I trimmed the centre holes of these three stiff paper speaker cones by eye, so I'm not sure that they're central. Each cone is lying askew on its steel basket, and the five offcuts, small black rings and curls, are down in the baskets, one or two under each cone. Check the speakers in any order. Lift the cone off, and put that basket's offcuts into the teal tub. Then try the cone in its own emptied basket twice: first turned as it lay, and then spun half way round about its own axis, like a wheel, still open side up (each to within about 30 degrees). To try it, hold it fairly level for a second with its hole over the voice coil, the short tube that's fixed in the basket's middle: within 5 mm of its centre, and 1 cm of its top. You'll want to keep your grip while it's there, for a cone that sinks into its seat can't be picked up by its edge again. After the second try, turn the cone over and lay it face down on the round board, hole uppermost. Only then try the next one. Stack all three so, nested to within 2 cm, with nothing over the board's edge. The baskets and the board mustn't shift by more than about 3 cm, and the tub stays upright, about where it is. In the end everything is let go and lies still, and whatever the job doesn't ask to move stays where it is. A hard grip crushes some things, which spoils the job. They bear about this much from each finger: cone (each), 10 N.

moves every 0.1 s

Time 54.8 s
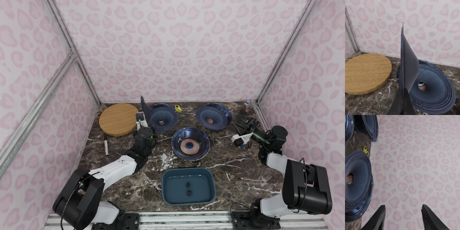C550 R575665382432500574500400500049 L461671385486521597597482518002

L466488522509495444500
L467487523510495445500
L467490525510495445500
L468492527511495445500
L467494529513495445500
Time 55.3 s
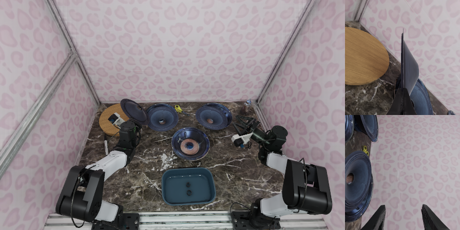C550 R575665382432500574500400500049 L442675393484524596562427529002

L467494530515495445500
L466502531516496446500
L465508533517496447500
L466515532516496459500
L467517532515496471500
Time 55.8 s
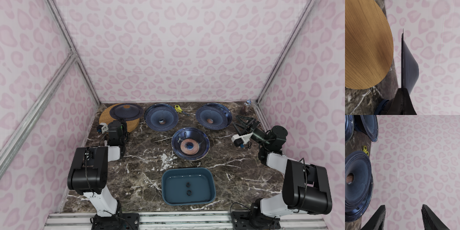C550 R575665382432500574500400500049 L425691402484527595506404529002

L473509529515497483500
L476501527514498492500
L486485520514500497500
L493475515512501500500
L498472511511502501500
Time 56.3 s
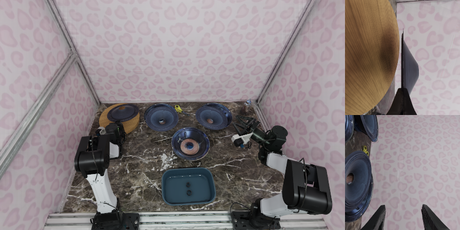C550 R575665382432500574500400500049 L417700408482524595493403523002

L499474509509502501500
L499478508507502501500
L499481507506502501500
L499483506505502501500
L499488503504501501500
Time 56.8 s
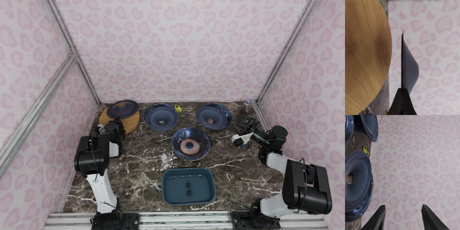C550 R575665382432500574500400500049 L417696410483519597493402518002

L499492502
L500495501
L500496500
L500497500
L500498500
L500497500
L500498500
L500498500
L500498500
L499498500
L500498500
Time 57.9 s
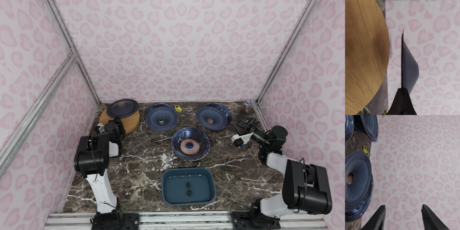C550 R575665382432500574500400500049 L417695410484517597494402517002

L500498500
hold
hold
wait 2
L494509498499497502500
L489518496499493504500
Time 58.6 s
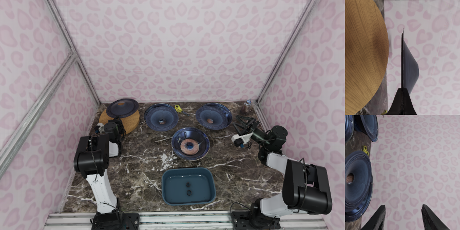C550 R575665382432500574500400500049 L417694410483516597495401515002

L484527494499491505500
L482537493497489505500
L485539492495491504500
L486535491495492503500
L488530491497493503500
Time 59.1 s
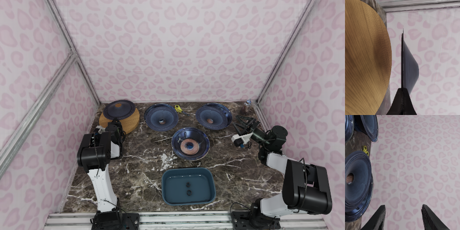C550 R575665382432500574500400500049 L413699410475513596499401514002

L489531491496493502500
L492534491495495501500
L494532492495496500500
L496529493496497500500
L496530493495497500500
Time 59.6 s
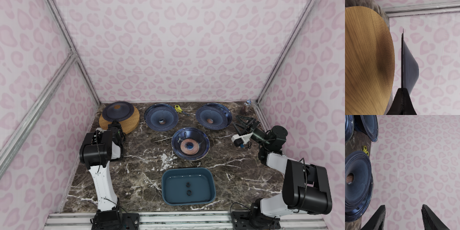C550 R575665382432500574500400500049 L411703409471513595500401513002

L497530493495498500500
L497529493495498500500
L497527493495498500500
L497524494495498499500
L497522494496498499500
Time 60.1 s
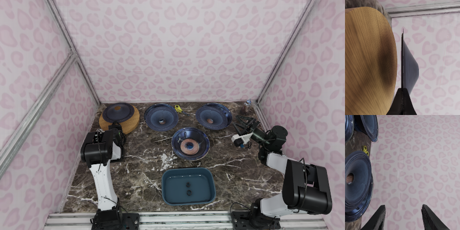C550 R575665382432500574500400500049 L411705409471513595500401513002

L497522494496498499500
L497522494495498499500
L497523494495498499500
L497520494495498499500
L498515495497499499500
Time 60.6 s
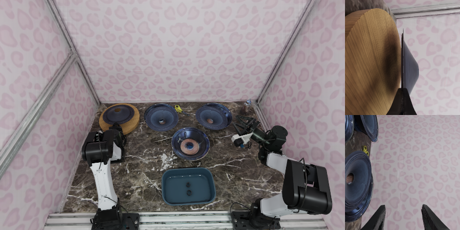C550 R575665382432500574500400500049 L411709409470515594500401516002

L499507496
L500503497
hold
hold
hold
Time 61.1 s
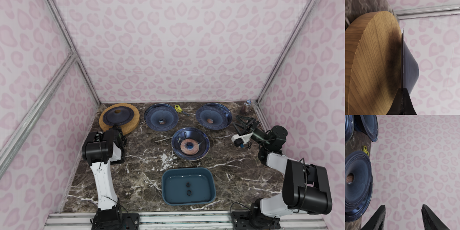C550 R575665382432500574500400500049 L410710408469516594499401517002

hold
hold
hold
L500500500500500500516
L500500500500500500516
L500500500499500500509
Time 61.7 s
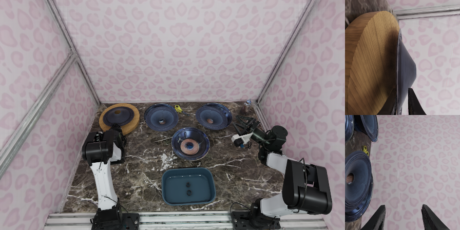C550 R575665382432500574500400500049 L410710408469516594499401517017

hold
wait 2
L501500493
L502499485
L502497479
L501487480503501501500
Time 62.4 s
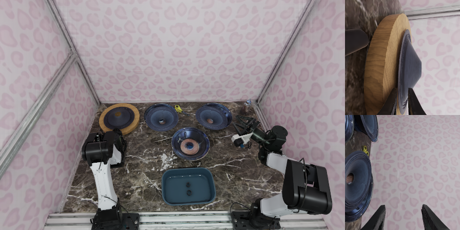C550 R575665382432500574500400500049 L411715401470523592498403523017

L500468485507501501500
L500456488508501502500
L501440492507501502500
L502432494505502501500
L502434493
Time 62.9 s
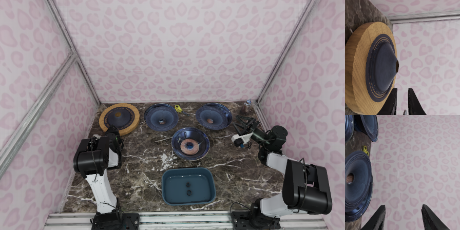C550 R575665382432500574500400500049 L411696397468514594499401514017

L502443491
L503474493494502500500
L503498496493502499500
L503511500493502499500
L503508502495502500500
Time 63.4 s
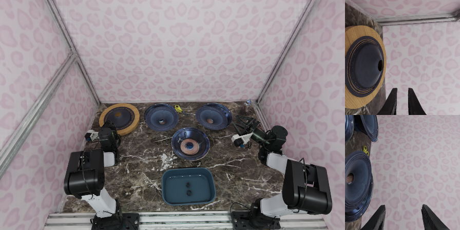C550 R575665382432500574500400500049 L410685394468515594499401515017

L503503502497502500500
L502500503
L502498503
L502495503
L501494503
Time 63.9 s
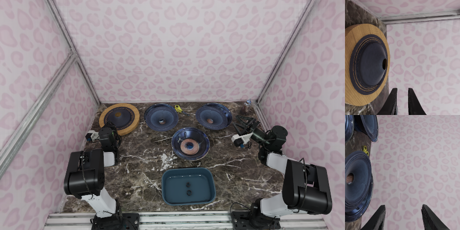C550 R575665382432500574500400500049 L411687394469518593498402519017

L500494502
L500495501
L500497500
L500498500
L500498500
L499498500
L500498500
L500498500
L500498500
L500498500
L500498500
L500498500
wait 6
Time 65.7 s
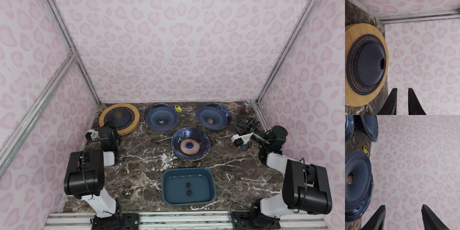C550 R575665382432500574500400500049 L411686394470517594499402518017

R485499499499500500500 L515495502496505505521
R469500498497500501500 L530490505491511511521
R450499497495502502500 L543485507485517520511
R442497497495505502500 L551487507479521526500
R441497499493511502500 L550496504474523531500
